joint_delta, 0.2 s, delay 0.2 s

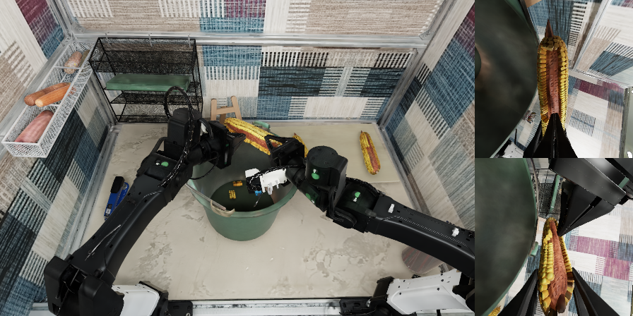R joints 54 74 64 1 24 -94, 311 -3 348, 86 49 -17, 8 18 98, 47. L joints -25 74 73 -19 24 -95, 344 72 347, 61 -73 -32, 38 -8 92, 0. Camera -147 94 885, 62 -2 -79, -2 -100 1

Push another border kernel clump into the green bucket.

R500500500500500500456 L495521502518499500500
